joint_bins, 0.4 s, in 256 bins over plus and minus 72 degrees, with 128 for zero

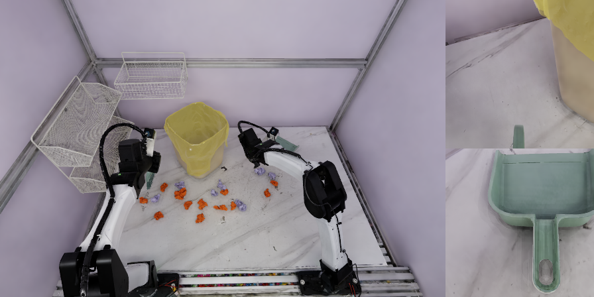R joints 30 124 98 -37 41 58, 495 -144 110, 63 -41 -66, -59 -80 -7, 52. L joints 4 72 56 -17 4 16, 397 317 228, 84 -3 -54, -16 -97 -20, 8. Camera -128 71 893, 63 -2 -77, -2 -100 1

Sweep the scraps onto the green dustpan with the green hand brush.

127 132 133 127 129 129 142 126 129 127 129 124 128 0
